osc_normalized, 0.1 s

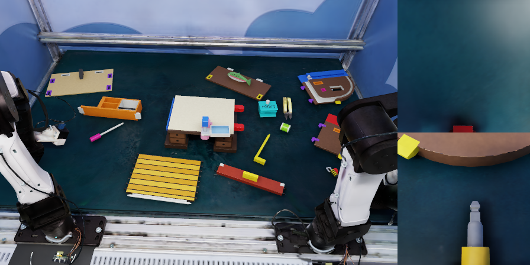R 139 -471 19, 70 2 -71, 1 -100 -1, 39. L 172 455 23, -17 18 -97, -69 -72 -2, 37. Camera -296 -34 686, 67 3 -74, 4 -100 0

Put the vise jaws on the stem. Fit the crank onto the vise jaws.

[0.000, 0.000, 0.000, 0.000, 0.000, 0.000, 0.20, 0.000, 0.000, 0.000, 0.000, 0.000, 0.000, 0.24]
